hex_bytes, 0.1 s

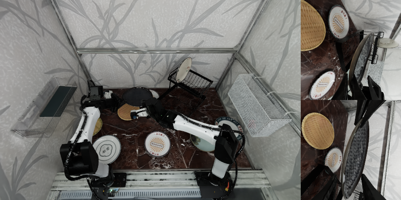R -43 632 488, -48 42 77, -15 -91 40, 45. L -163 630 508, 66 52 55, 40 -86 32, 6. Camera 883, 0 77 64, 100 0 0

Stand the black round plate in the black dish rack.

7F88078017FD7FA80FFEA800800800800800800FFF
